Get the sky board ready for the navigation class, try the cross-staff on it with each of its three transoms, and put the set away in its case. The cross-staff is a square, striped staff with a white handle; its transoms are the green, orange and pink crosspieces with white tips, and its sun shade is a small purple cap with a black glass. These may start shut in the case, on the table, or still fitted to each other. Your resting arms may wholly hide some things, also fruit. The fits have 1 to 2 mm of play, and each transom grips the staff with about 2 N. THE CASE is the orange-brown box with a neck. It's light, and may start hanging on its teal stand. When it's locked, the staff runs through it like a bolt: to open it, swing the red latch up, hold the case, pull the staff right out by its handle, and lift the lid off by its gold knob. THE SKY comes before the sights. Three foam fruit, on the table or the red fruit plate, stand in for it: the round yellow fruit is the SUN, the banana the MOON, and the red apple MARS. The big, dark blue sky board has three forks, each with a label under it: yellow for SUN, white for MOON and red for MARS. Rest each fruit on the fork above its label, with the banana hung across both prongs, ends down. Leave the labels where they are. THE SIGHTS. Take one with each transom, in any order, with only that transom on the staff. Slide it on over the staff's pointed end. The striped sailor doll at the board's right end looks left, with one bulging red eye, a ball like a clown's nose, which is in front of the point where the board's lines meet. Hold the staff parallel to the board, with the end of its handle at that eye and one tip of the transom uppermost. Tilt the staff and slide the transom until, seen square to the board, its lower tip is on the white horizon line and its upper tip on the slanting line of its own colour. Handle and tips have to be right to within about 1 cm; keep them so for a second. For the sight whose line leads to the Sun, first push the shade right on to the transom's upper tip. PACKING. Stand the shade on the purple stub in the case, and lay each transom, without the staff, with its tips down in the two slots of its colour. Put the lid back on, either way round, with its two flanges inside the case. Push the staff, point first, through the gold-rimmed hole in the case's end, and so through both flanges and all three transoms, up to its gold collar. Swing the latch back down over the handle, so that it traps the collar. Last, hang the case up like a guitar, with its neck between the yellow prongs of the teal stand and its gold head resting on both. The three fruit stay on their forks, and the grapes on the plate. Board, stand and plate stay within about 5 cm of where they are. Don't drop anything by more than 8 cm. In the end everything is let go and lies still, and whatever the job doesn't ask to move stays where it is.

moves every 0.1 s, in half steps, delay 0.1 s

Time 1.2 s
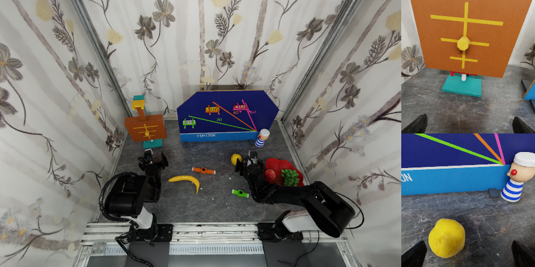C551 R567700369502538592600501497095 L438696374475517595596493527096

R490528487486518498500
R493528486486516496500
R483524489488512497500
R484520491490510498500
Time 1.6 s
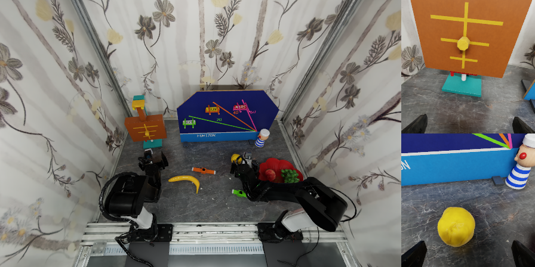C551 R562705367507546589600500492095 L438696374475517595596493527096

R490518492492510499500
R492514492493510497500
R492512492493508497500
R492510494495508496500
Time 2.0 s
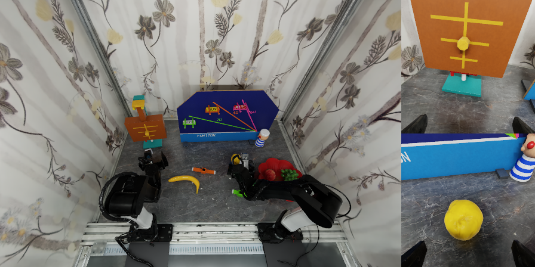C551 R560707366508549587600501491095 L438696374475517595596493527096

R492512492495508496500
R496512494495506496500
R500506496497506497500
R505502498500506496500
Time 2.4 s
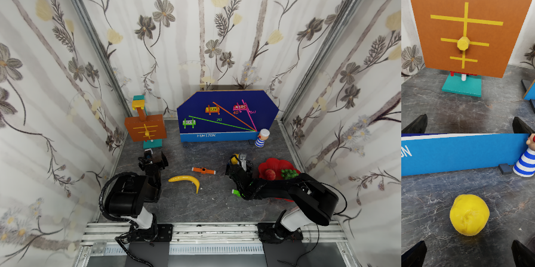C551 R558709365509551585599500490095 L438696374475517595596493527096

R505500498500506496500
R504500500500504496500
R503500499500504496500
hold
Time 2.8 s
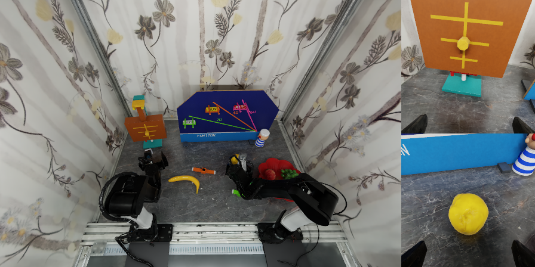C551 R558709365510552585599500488095 L438696374475517595596493527096

hold
R505514524
R507526546
R505530561503502499500
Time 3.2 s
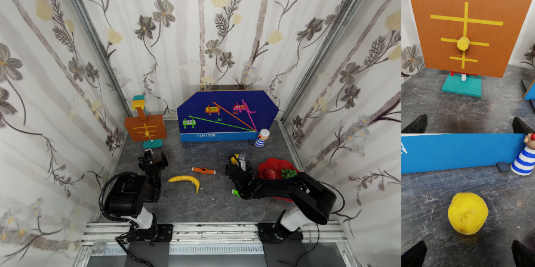C551 R558710366512552584599497487095 L438696374475517595596493527096

R498516551
R488504545506494507500
R485500541505492509500
R489504541505492509500
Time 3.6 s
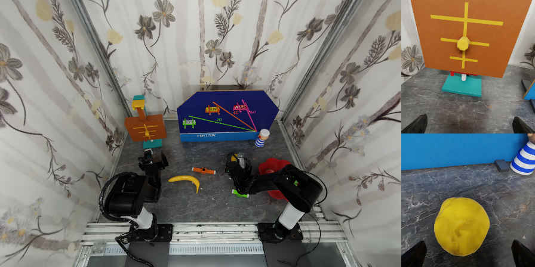C551 R560715372517552584599495484095 L438696374475517595596493527096

R492506536503492508500
R489504530503492508500
R488500528503492508500
R488500528504492506500
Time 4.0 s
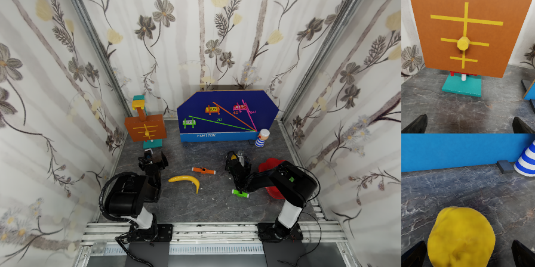C551 R561718377516552584599496484095 L438696374475517595596493527096

R491502527502492505500
R492504525502492505500
R491498522502492505500
R489496515504494506500
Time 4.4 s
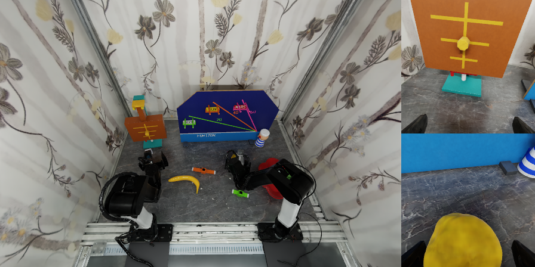C551 R561719379516552584599495484095 L438696374475517595596493527096

R488494512504494506500
R489494511502494505500
R492494510502494505500
R492494510502494505500
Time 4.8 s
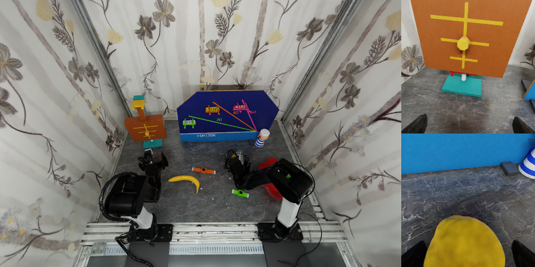C551 R560719380515552584599496485095 L438696374475517595596493527096

R492496508502494505500
R496496505
hold
hold
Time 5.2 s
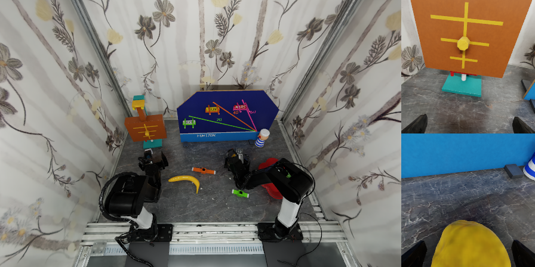C551 R559718381512551585599498487095 L438696374475517595596493527096

hold
R503502497
R503504497
R503504497
R503504497
R503504497
R503504497
hold
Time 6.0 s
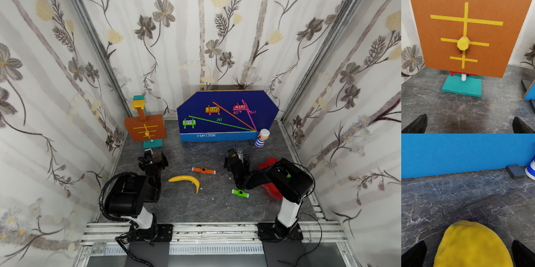C551 R559718381511551585599499488095 L438696374475517595596493527096

hold
R503500499500502500460
R502500501500502500460
R502500501500502500460
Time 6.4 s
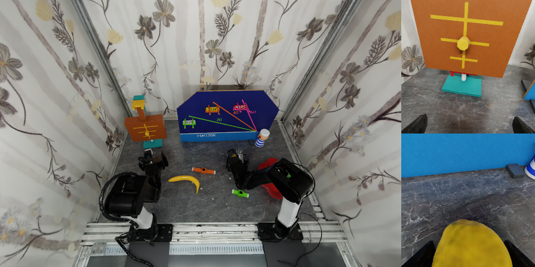C551 R559718381511551585599498488061 L438696374475517595596493527096

R500500500500500500460
R502500501500500500460
R500500500500500500460
R500500500500500500460
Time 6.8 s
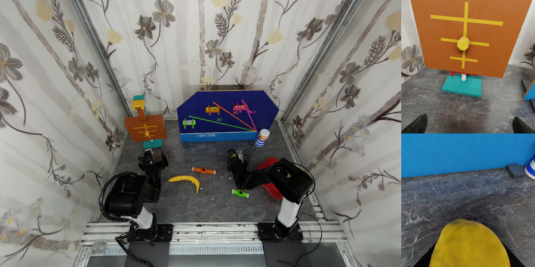C551 R559718381512551585599498487059 L438696374475517595596493527096

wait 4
R499452497
R497406497
R490360492504498500490
R482334492511496500490
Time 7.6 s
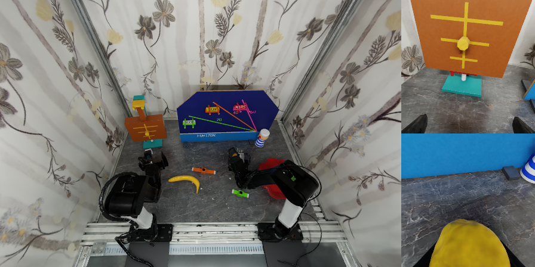C551 R560709380511551585599499487059 L438696374475517595596493527096

R479340487510494498490
R477360477504494491490
R472366484503492488490
R465362490505494487490
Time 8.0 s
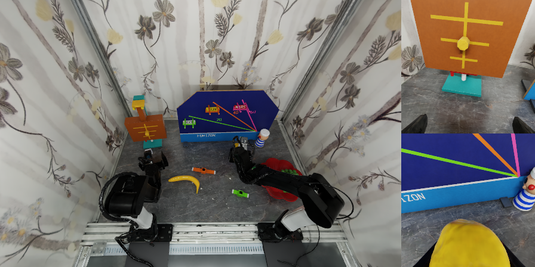C551 R554684380507544589600503491059 L438696374475517595596493527096

R460358496509492489490
R457356499511492489490
R454354502513492490490
R450352505515494491490
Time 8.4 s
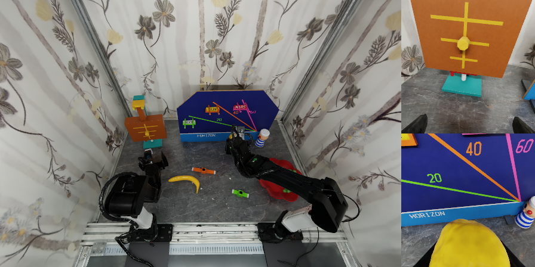C551 R546662382503538592600502496059 L438696374475517595596493527096

R443358511516494492490
R438374518513494490490
R431388525514492488490
R426392532515492489490
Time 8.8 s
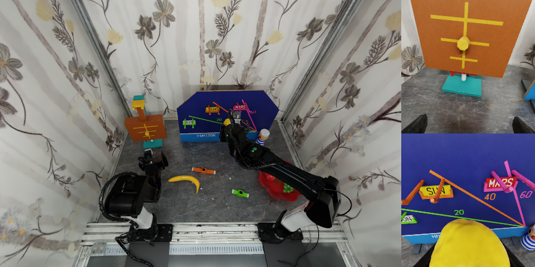C551 R537642386500530595600502499059 L438696374475517595596493527096

R436422529513494490490
R451450525509496493490
R466474518507496494490
R472480514506498496490
